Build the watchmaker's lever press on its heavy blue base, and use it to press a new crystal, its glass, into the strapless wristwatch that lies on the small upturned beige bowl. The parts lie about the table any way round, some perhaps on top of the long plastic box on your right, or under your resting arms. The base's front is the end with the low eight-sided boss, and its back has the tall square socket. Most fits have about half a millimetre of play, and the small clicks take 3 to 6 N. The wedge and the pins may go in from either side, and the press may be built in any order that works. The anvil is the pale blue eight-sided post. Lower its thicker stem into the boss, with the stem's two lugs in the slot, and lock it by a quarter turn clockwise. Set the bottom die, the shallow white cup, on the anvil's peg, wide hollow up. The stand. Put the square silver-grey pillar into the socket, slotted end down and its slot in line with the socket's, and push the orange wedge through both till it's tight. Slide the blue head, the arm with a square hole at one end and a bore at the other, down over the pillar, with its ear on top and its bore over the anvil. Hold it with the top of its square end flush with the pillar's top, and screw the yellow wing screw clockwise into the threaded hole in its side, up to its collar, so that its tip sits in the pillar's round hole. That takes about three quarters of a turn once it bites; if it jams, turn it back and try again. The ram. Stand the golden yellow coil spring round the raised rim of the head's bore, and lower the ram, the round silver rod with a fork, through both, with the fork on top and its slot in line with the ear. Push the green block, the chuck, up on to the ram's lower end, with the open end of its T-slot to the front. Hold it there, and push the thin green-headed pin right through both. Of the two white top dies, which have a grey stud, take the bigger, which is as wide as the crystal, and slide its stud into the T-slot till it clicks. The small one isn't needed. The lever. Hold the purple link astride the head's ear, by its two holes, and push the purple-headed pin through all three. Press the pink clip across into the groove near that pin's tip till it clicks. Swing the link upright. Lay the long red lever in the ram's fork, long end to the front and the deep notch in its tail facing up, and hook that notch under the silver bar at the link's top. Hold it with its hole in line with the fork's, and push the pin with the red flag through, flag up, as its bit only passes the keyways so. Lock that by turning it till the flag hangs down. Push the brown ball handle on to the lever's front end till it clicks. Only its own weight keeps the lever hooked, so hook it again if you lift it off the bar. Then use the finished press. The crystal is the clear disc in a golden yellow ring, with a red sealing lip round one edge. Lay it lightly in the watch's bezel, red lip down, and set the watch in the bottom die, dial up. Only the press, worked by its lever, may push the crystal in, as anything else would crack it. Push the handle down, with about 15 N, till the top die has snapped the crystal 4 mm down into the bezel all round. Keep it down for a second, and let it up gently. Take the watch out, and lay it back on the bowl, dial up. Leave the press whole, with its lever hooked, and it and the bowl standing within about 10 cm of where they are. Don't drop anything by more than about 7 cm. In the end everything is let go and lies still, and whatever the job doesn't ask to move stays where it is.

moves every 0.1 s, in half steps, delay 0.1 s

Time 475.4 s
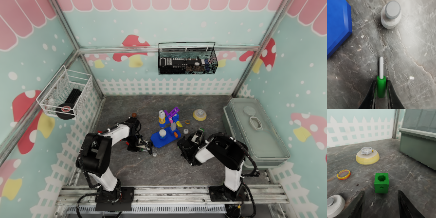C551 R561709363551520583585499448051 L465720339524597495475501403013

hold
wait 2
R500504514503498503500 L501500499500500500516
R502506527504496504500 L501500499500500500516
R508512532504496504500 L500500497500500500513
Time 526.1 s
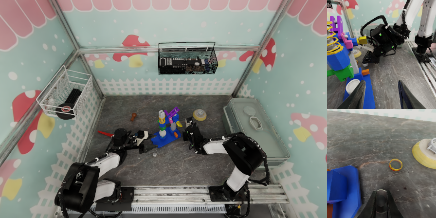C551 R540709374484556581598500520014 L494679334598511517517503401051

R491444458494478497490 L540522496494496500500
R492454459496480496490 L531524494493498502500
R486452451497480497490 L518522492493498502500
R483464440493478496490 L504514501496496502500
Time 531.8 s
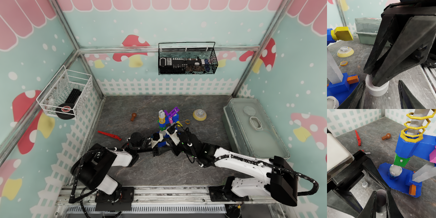C551 R507679337438555556567500574014 L510686334598513517517497402051

L502490507
L500496503
hold
L499500501500500500471
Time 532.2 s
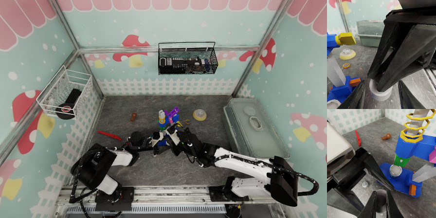C551 R507679337438554556567500574014 L511684335598512518518499402051

L499500501500500500471
L499500501500500500484
L500500500500500500489
L501502499500500500489
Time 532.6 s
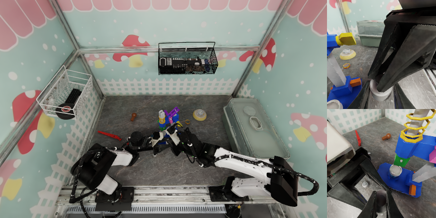C551 R507679337438555556567500574014 L511684335598512518519500402033

L501500499500500500489
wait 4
R500500500500500500514 L488502513501492499490
R500500500500500500511 L474502525503486497490
R501500499500500500509 L451508539504478496490
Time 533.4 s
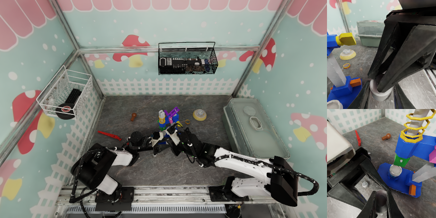C551 R507679337438554556567500574020 L511684336598511519519500402033

L432516548503472497490
R501504499 L436516538503476497490
R507506496497500497500 L437516537501474499490
R511504491 L436518538501474499490
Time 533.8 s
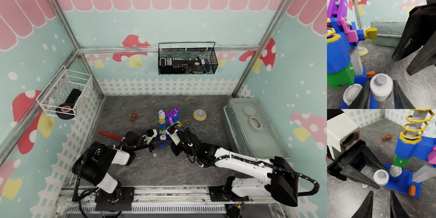C551 R507678337437554556567500574024 L502686344594510532532501405033

R512506490 L443518534501476499490
R524498481497500494500 L449522542499472499490
R533496474496502493500 L457522545499468499490
R543482466506500497500 L478520543497470497490
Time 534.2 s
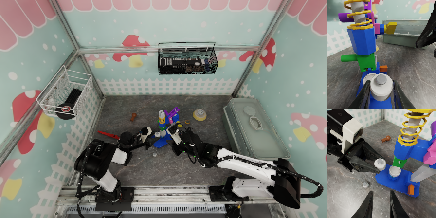C551 R508676336437553557567501574024 L494688351589510545545501411033

R547472462514500502500 L497518538496472499490
R545492468527500509500 L516510526499484499490
R538518478534500511500 L527500521501494499490
R529536487543502513525 L519494515
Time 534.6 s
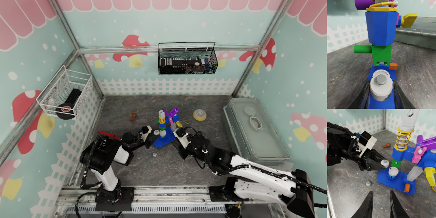C551 R514669330432543560566499576024 L494692356583512554554499416033

R521528492549504519525 L509496508
R518498495553506531515
R518470498556508540500
R513454504549508541500
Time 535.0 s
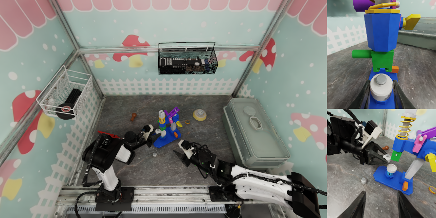C551 R518678326429527565565488575049 L495692358583511555555499416033

R506450506543508539500
R503484508530506529500
R506524508520506519500
R509552508513504515500
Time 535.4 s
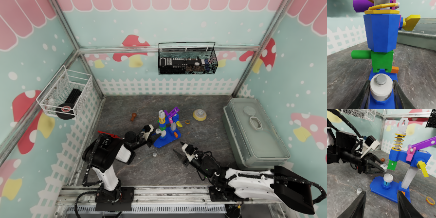C551 R518679327428507569568484572049 L495692358583510555555499417033

R509534505512504517500
R503520514503504517500
R499506524498504517500
R495528531486502509500
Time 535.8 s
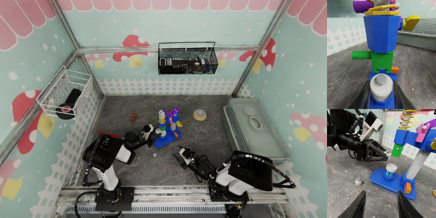C551 R518692328429509570568483571049 L495691358583510555555500417033

R492540526483500503500
R490542516476498496500
R492542509470498491500
R491536519469500492500
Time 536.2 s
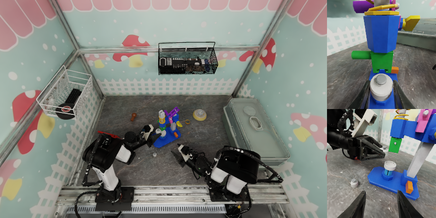C551 R516695332430512570569488571049 L495691358583510555555500417033

R493538524470502491500
R495550526471502489500
R496550518473500491500
R499540510479500493500
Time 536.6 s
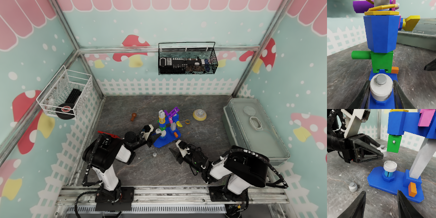C551 R514696337430519569570496572049 L495691358583510555555500417033

R500534508484500493500
R502532510489502495500
R503530514490504496500
R500530517490504496500
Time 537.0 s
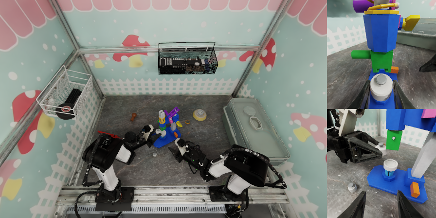C551 R512697339430522568570499572049 L495692358583510555555499417033

R500526517491504497500
R502522513491502497500
R506524506493502496500
R507524501493500496500
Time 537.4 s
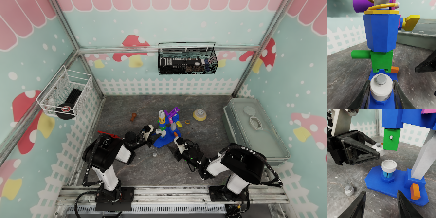C551 R512698341431523569571500571049 L495692358583510555555499417033

R507524501493500496500
R507526501493500496500
R507524501494502494500
R506520500496502496500
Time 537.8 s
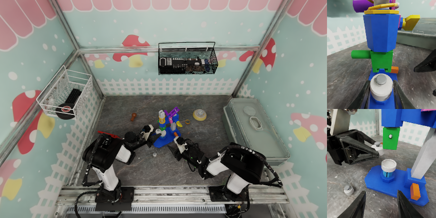C551 R512699342431524568571500571049 L495692358583510555555499417033

R504512498
R504510498
R504506498
R504502498
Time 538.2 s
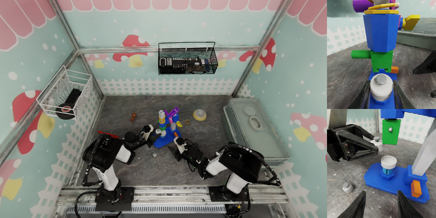C551 R512700342432526568571501571049 L495692358583510555555499417033

hold
hold
hold
hold
R499496499
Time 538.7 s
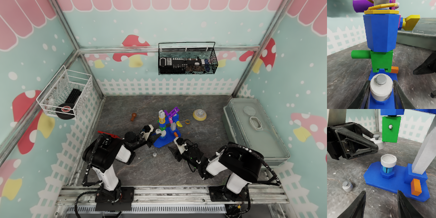C551 R513701341432527568571501571049 L495692358583510555555499417033

R497496500
R497496500 L503502503499500501490
L506504506496498502490
L510502507
L513496510
L509492511
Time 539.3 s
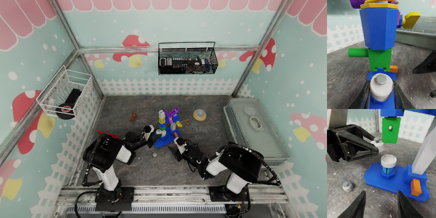C551 R513701341432526568571501571049 L496693357583512554555499416033

L505488513
L502486513
L503486511
L503484511
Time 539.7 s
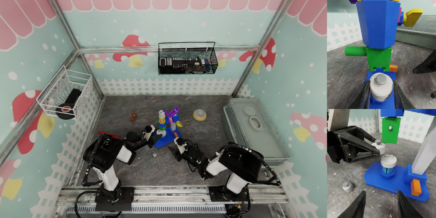C551 R512701341432526568571501571049 L497694357583514555555498417033

L503484508
L502488504
L500492500
L500492500
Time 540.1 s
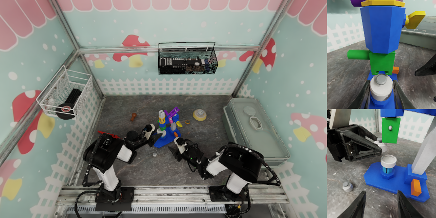C551 R513701341432526568571501571049 L497693359582513555556498417033

L500494500
hold
hold
hold
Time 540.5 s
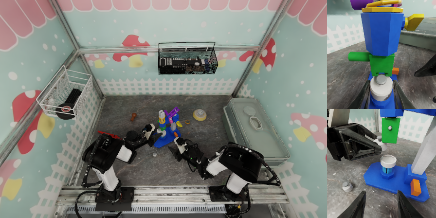C551 R513701341432526568571501570049 L497692359582512555556498417033

hold
L501498501
hold
L504498501
L504498501
hold
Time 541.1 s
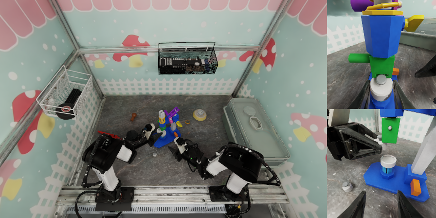C551 R513701341432526568571501570049 L497691359582512555556498417033

hold
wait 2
L503500503
L504500504
L507500504
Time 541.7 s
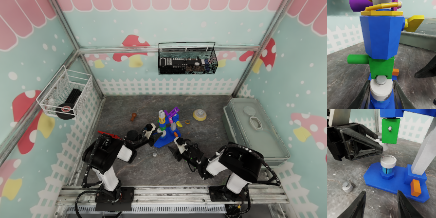C551 R512701341432526568571501570049 L498691359583512555556498417033

L506500506
L507500507
L509500508
L509502508
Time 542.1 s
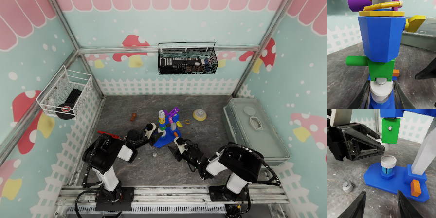C551 R512701341432526568571501570049 L499691359583513555556498417033

L509502508
L507502507
L506502506
L504502504
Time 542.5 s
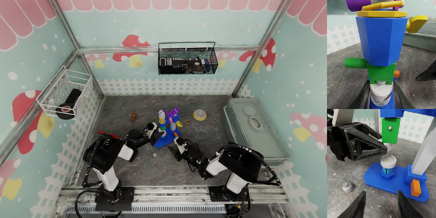C551 R512701341432526568571501570049 L500691360582513555556498417033

L502502504
L503502503
L503502503
hold
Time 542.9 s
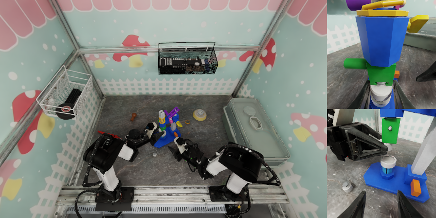C551 R512701341432526568571501570049 L500691360582513555556498417033

hold
hold
hold
hold
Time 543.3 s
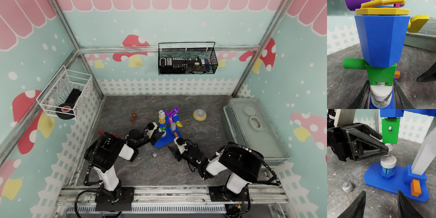C551 R512701341432526568571501570049 L500691361582512555556498417033

L501494501508504497490
L506490503514506494490
L507494507511506494490
L507498507507506496490
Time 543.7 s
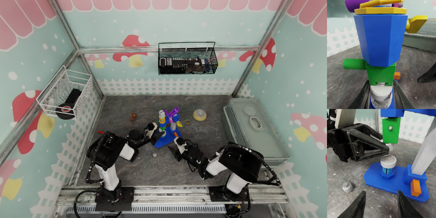C551 R512701341432526568571501570049 L501691361583510555555500417033

L507498507
L506500506
L507500504
L506500506
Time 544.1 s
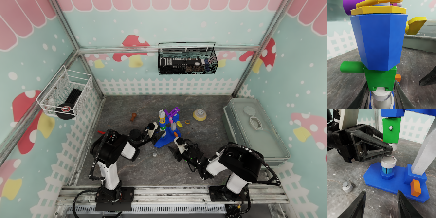C551 R512701341432526568571501570049 L502691362584507554554501416033

L504500504
hold
hold
hold
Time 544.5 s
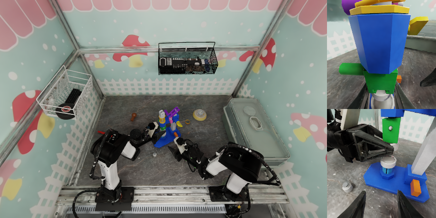C551 R512701341432526568571501570049 L503691362584507553553501416033

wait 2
R511512500486508495500 L501500501499500501514
R521524498471518489500 L500500500499500501511
R525504497462530491500 L500500500499500501508
R527478495457536495500 L497506494
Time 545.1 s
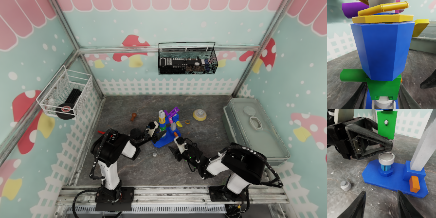C551 R513702342434530569573502569049 L503690363584506553553502415044

R527462492455542498491 L490506488499502501500
R531464494450544497491 L483502481
R535472489448544494494 L465500467500504500500
R539476488449544493500 L452494457503506500500
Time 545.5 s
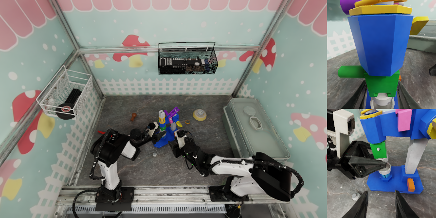C551 R512688342444539573583519553041 L502691362585507553553501415044

R542474485449542493500 L431490459504500498500
R541470483453542494500 L421488461504494498500
R539484485463532492500 L441490469504494498500
R539480482463532495500 L451492479501482499500
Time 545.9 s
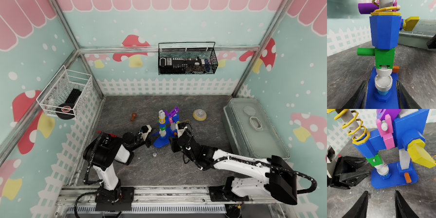C551 R513678343456553573590530532041 L492691357583508556556499417044

R539474482460534495500 L456496488497470497500
R534452485459538497500 L446502490490456496500
R531446485458540498500 L442502494487446496500
R536456479455540495500 L441504499486442498500
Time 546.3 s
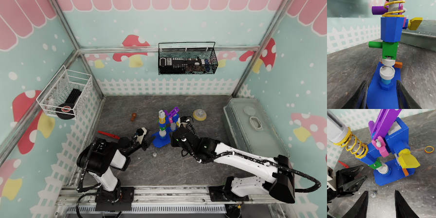C551 R514668343464562569592538514041 L485691354575509566566497425044

R543466475452540493500 L435512502482440499500
R543464472450540491500 L428522506479436499500
R542462471449538493500 L425532506476436499500
R539462474453536494500 L424540505473438499500
